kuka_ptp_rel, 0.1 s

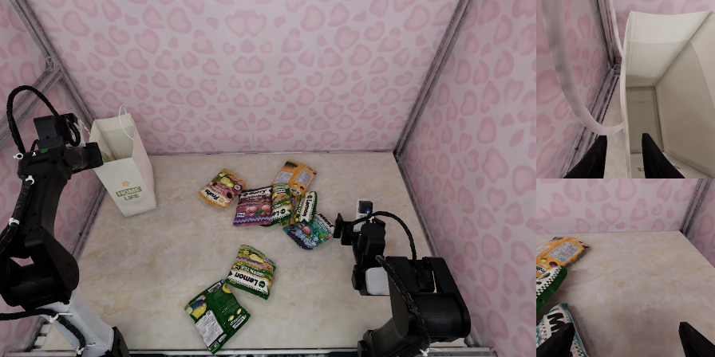R joints -2 90 18 54 3 0, 383 -325 91, 94 -7 -32, -7 -100 1, 93. L joints 17 105 102 -39 0 0, 497 454 260, 71 21 -67, 29 -96 0, 35. Camera -116 -66 880, 64 1 -77, -1 -100 -1

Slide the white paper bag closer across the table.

L: PTP_REL {A1 0.02, A2 -0.01, A3 -0.08, A4 0.08, A5 0.02, A6 0.02}
L: GRIP(34.1)
